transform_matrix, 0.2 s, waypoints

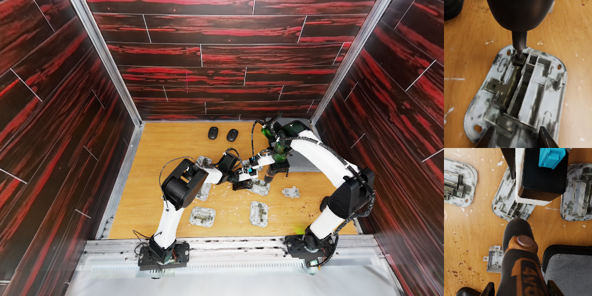R 276 -169 183, 2 0 -100, 100 6 2, 43. L 284 -92 17, -9 -81 -58, -99 10 1, 32. Camera -109 90 862, 60 -5 -80, -7 -100 1
right matrix: -0.063 0.998 0.017 0.276 0.998 0.063 0.003 -0.169 0.002 0.018 -1.000 0.183; gripper: 0.043
left matrix: -0.046 -0.995 -0.089 0.284 -0.578 0.100 -0.810 -0.092 0.815 0.014 -0.580 0.017; gripper: 0.032

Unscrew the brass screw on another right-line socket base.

right matrix: -0.445 0.895 -0.018 0.273 0.895 0.446 0.012 -0.170 0.019 -0.011 -1.000 0.176; gripper: 0.000
left matrix: 0.023 -0.994 -0.108 0.276 -0.651 0.067 -0.756 -0.078 0.759 0.087 -0.645 -0.009
